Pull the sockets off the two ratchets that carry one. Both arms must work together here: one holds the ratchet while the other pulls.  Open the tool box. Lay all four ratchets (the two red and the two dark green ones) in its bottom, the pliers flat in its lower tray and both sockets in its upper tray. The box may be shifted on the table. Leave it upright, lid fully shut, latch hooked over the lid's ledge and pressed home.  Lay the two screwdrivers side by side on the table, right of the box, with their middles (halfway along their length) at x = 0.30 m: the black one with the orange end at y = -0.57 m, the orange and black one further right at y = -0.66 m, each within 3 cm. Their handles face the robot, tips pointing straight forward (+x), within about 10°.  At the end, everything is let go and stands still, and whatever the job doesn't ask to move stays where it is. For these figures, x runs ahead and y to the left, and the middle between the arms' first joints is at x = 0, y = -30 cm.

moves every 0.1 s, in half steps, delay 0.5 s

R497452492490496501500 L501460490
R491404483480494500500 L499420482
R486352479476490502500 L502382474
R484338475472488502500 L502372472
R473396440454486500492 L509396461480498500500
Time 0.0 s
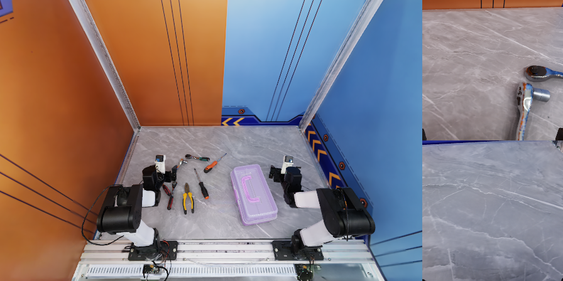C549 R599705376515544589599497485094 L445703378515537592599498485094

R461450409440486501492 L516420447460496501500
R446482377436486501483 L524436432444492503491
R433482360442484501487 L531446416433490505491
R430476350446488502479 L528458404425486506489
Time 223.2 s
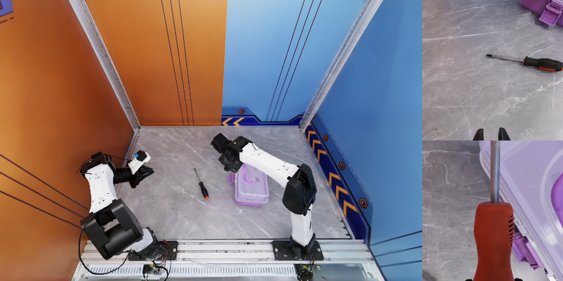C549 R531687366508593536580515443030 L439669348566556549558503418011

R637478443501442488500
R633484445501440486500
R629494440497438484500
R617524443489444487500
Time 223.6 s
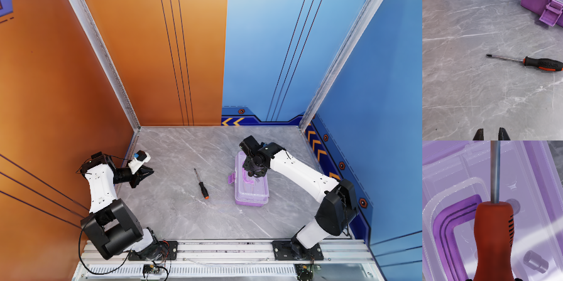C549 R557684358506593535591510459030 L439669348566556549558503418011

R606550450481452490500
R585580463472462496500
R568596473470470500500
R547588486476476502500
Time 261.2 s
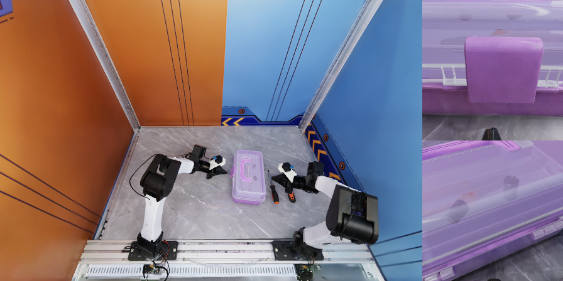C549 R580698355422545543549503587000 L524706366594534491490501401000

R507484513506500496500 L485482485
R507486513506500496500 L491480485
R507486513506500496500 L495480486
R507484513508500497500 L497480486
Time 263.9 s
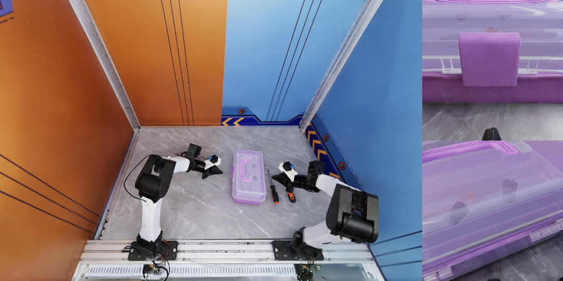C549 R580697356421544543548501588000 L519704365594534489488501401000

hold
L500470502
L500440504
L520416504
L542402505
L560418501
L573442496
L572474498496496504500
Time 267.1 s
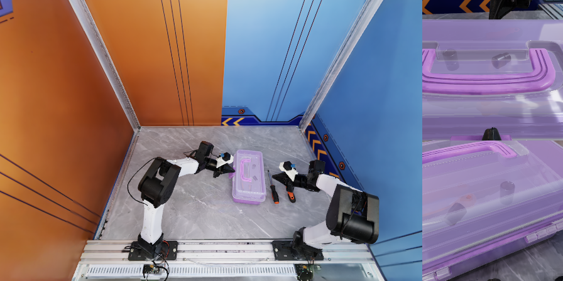C549 R580696356422545543548500588000 L533694362594531488487501401000

L461530507
L472536500
L482532497
L488536499
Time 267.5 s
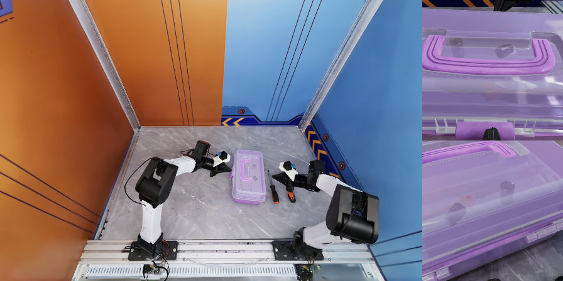C549 R580696356422545543548500588000 L528694364594533490489499401000

L492538499
L492542499
L492548499
L492548501
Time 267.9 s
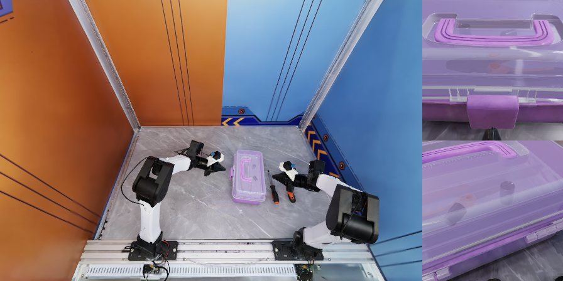C549 R580696356422545543548500588000 L521696365594533491490502401000

L494544504
L496540504
L498538504
L500536502
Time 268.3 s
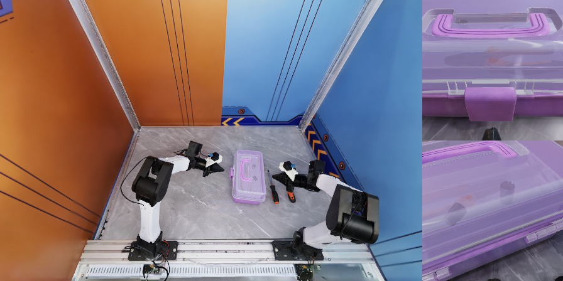C549 R580696356422545543548500588000 L520697365594533491489503401000

L500534502
L500530504
L500528504
L500528504
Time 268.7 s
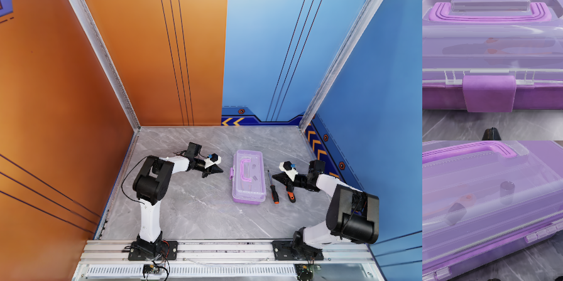C549 R580696356422545543548500588000 L519700365594533490489503401000

L502528504
L502528504
L502528504
L502528504
L502528504
L502528504
L500524502
L500510502
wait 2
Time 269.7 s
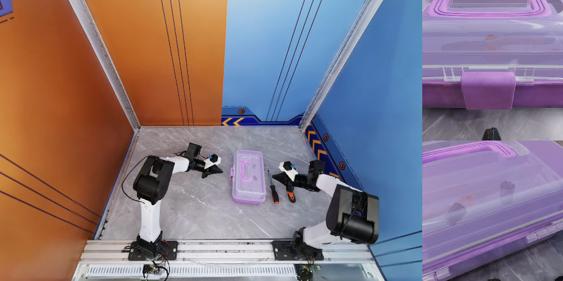C549 R580696356422545543548500588000 L519701365594533490489503401000

hold
R471504508 L512500501
R443506513500498502500 L522500500
R443508511 L522500498
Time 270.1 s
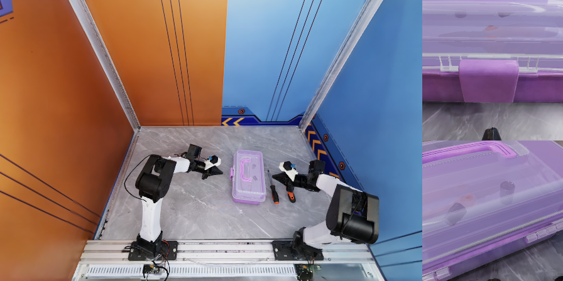C549 R580696356422545543548500588000 L519704365594534490489501401000

R461512507 L528502496
R483512507496506502500 L537506495
R488512503 L539508495
R482514497 L538510497496496504500
R480514496 L534512503498494504500
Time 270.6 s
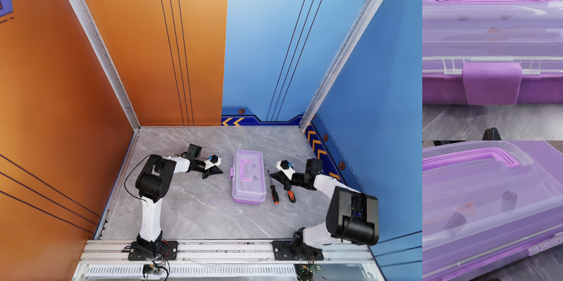C549 R575695358421544542546498589000 L519704366594533490489503401000

R480512496 L532516507498492504500
R480512496 L530520506498492506500
R480512496 L530522504498492506500
R476512494 L530522504500494506500
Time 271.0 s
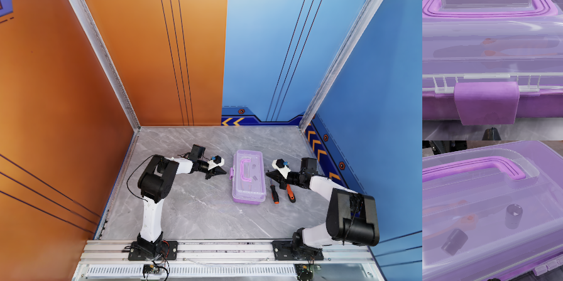C549 R572695359421544543547498588000 L524703364594531488487503401000

R470512494 L532520505500494506500
R464512493 L540518503500494506500
R459510491500494504500 L548514500502494506500
R461510489500492506500 L554512498504496504500
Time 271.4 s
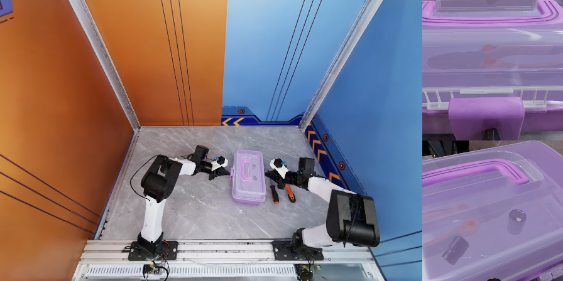C549 R571695360422544544548499588000 L528704364594531488487502401000

R461510485500488506500 L560508497506496504500
R461508481497486508500 L554502496506498502500
R460508479497486508500 L552500496508500503500
R460508477497486510500 L553500494510500503500
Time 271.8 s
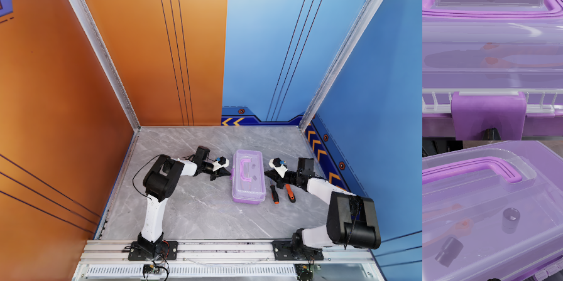C549 R571696361425546547552498586000 L530706364595531489488500401000

R460508477497486510500 L553500494510500503500
R478508474497486510500 L535498495510500503500
R496508474497484508500 L518496495512502503500
R510508471497484510500 L500494498512502503500
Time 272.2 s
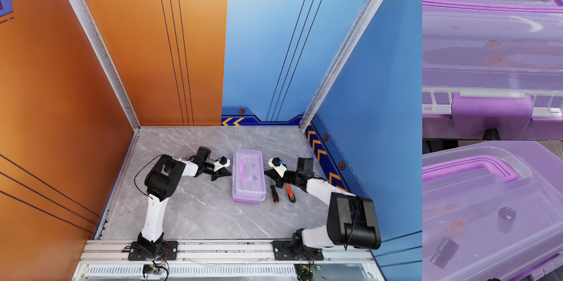C549 R571696362426547549553496585000 L531707364594531490490497401000

R526506472495486510500 L482490499510502503500
R530502480497490508500 L462486499506500504500
R523500484498490506500 L452480500
R513500483497490508500 L446472504
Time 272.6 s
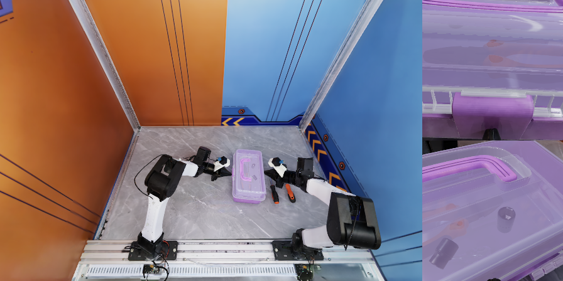C549 R571696362426547548553496585000 L531707365594531490490497401000

R507502485497492508500 L456466502
R503504486495494508500 L468470493
R497504488497494508500 L477474490
R495504494497494508500 L481474492
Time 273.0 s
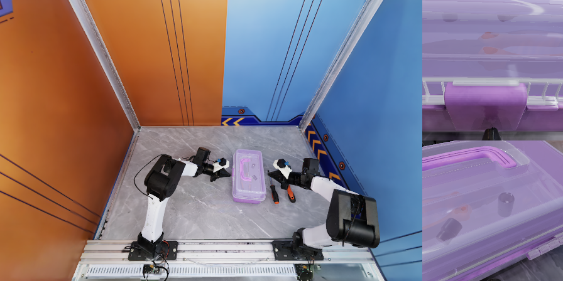C549 R576696360424546546551497586000 L528709364594533489489499401000

R494504496497496508500 L480474494
R494504498497496508500 L480472496
R494504498497496508500 L482468497
R494504498497496508500 L482468499
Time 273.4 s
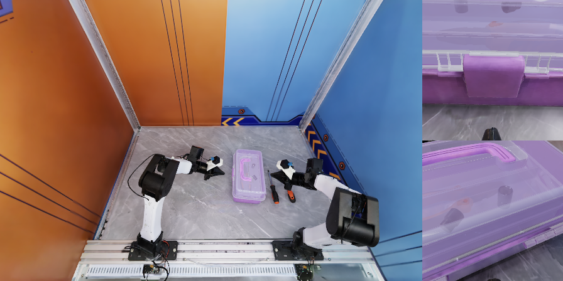C549 R579695358424547545549497587000 L521707366594534491490500400000

R494504498497498508500 L488468497
R494504498497498508500 L494470498
R494504498497498508500 L500470498
R494504498497498508500 L502470500
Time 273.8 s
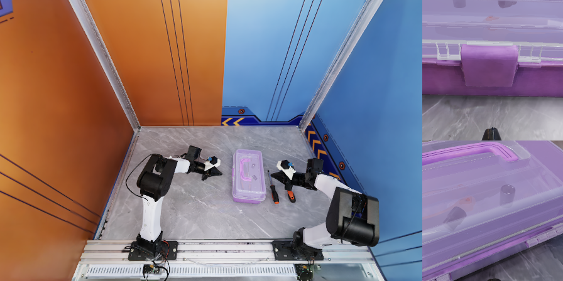C549 R579695358423547544548497588000 L518707365594534490490499401000

R494504498497498508500 L502470500
R494502498497498508500 L502470500
R494502498497498508500 L502468500
R494504498497498508500 L502468502
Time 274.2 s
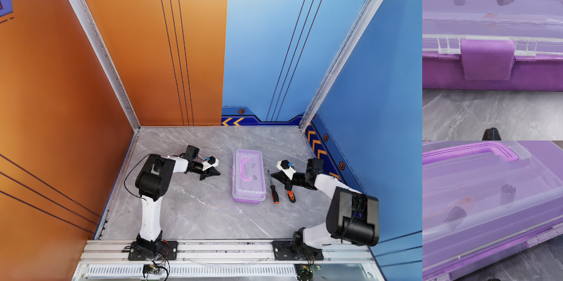C549 R579695358423547544548497588000 L516707365593534490490499401000

R494504498497498508500 L502468500
R494504498497498508500 L502468502
R494504498497498508500 L504468502
R494504498497498508500 L504468502
R494504498497498508500 L504468502
R496502500498498506500 L504468502
L504468502
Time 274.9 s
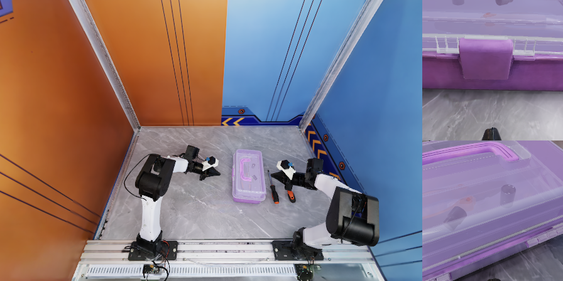C549 R579695358423547544548497588000 L516707365593534490490499401000

L502472502
L502482502
L502492502
hold
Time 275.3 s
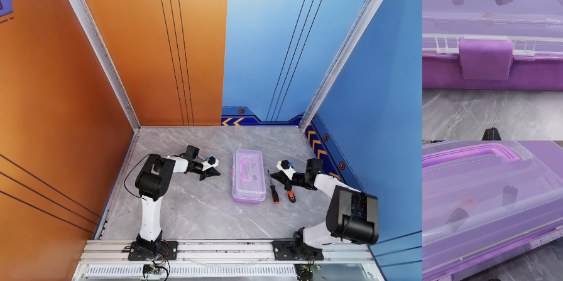C549 R578696358422545543547499588000 L515707365593534490490499401000

hold
L502498502
L502498502
hold
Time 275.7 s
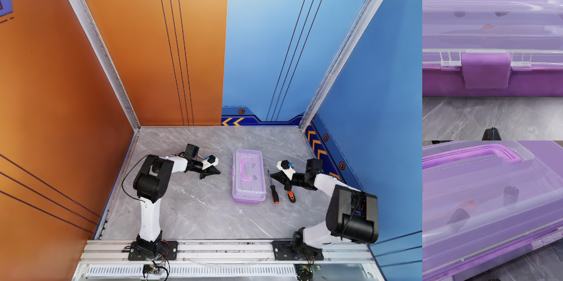C549 R578696358421545542547500588000 L516704365594533490489501401000

hold
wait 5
R517470489500500500530 L470474504500500500530
R534438481500500500530 L439448505500500500530
R544416473502500500540 L419428508502500500540
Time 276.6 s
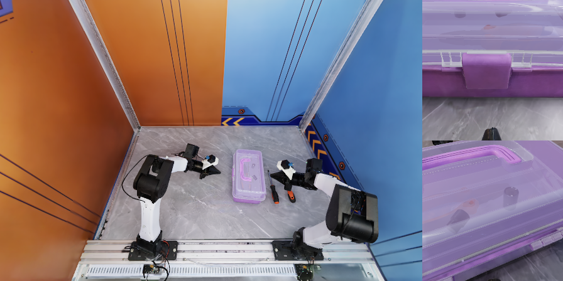C549 R578695358421544542547500588000 L516703365594533490489501401000

R537410461502496500527 L411424503500500500527
R520428453498494502530 L429444488496504500530
R510442453494494502517 L446466476490506501517
R497466460494494504508 L468488469488506501507
R490482469496494502500 L484500473488504501500
R488492477 L494506479490504501500
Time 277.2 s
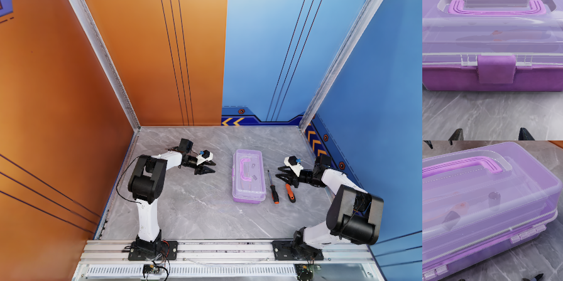C549 R585687359423544545550498587046 L507695369594533493491504400047

R489494483 L495506486494502500500
R491494487 L497506492
R493494489 L496506494
R493494489 L496506494
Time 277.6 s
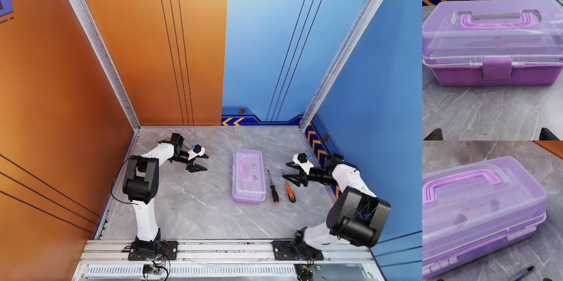C549 R589679355422544544548498587069 L499688369594534492490505401070

R493494489 L496506494494500500500
R493494489 L496506494494500500500
R493494489 L496506494494500500500
R493494491 L496506494
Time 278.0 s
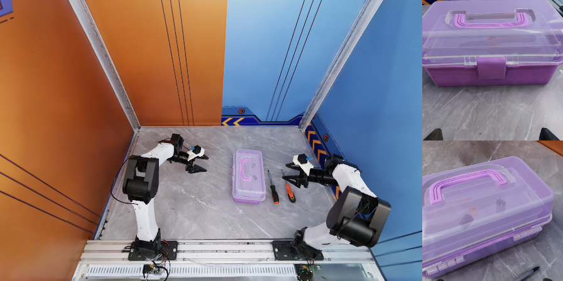C549 R589678354421544543547499588069 L499688368594534491489504401070

R495494492 L496506496
R495496494 L496506496
R496500494 L496506496
R496500496 L498506496
R496500496 L498506496
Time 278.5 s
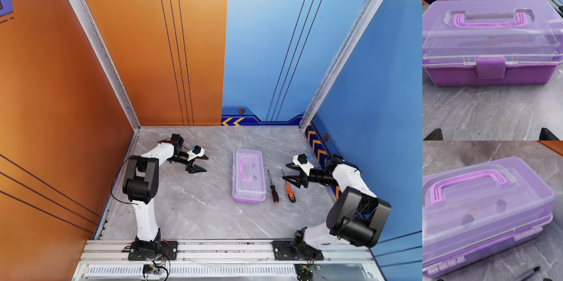C549 R589678353421544543547499588069 L499688368594534491489504401070

R496500496 L498506496
R496500496 L498506498
R496500496 L498506498
R496500496 L496506498
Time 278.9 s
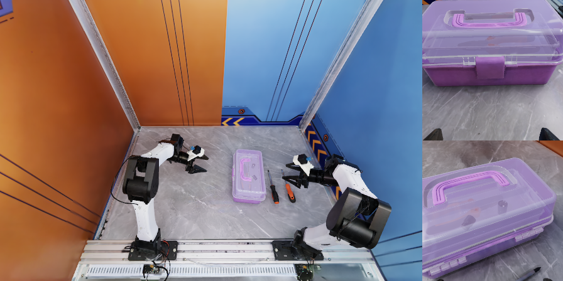C549 R588678353421544543547499588069 L499688367594534490488504401070

R496500496 L496506498
R498500496 L498506498
R498502496 L498506498
L498506498
L498506498
L498506498
L498506498
L498506498
L498506498
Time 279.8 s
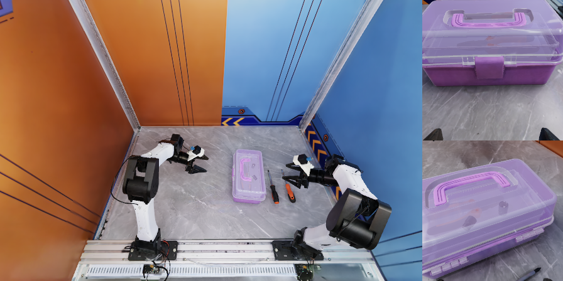C549 R588677353421544543547499588069 L499688367594534490488504401070

L498506498
L498506498
L498506498
L498506498
L498506498
L498508498
L498506498
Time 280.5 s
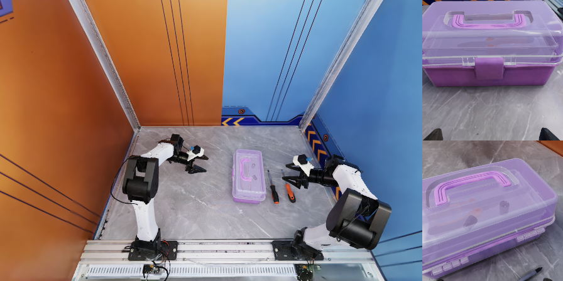C549 R588678352421544542547499588069 L499687367594533490489503401070

done
